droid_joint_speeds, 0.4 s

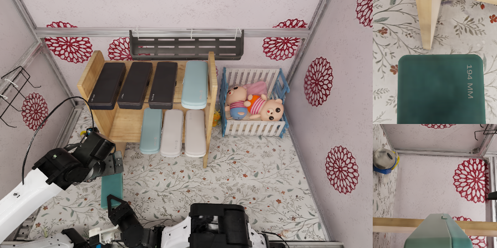R joints 88 117 54 60 46 -89, 136 184 166, 74 67 -2, 0 4 100, 26. L joints -36 65 67 -68 -23 -42, 234 213 236, 56 8 -83, 18 -98 3, 91. Camera -127 -64 883, 64 0 -77, 0 -100 0

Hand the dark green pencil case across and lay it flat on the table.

[0.01, 0.05, 0.00, 0.03, 0.00, 0.00, 1.00, -0.08, 0.07, -0.01, -0.01, 0.01, -0.10, 0.00]
